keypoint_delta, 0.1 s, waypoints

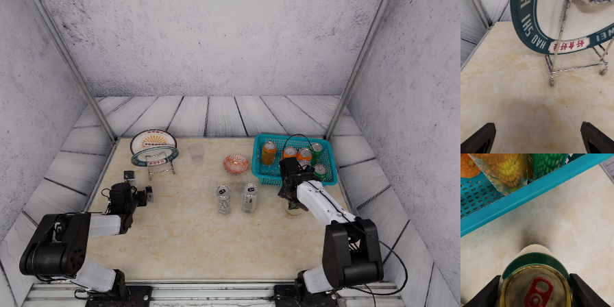R 255 777 457, 31 88 35, 79 -4 -61, 66. L -395 814 523, -13 50 86, 99 6 11, 88. Camera 884, 0 75 66, 100 1 0

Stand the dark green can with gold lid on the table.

R500501505533493487468499537 L500500500
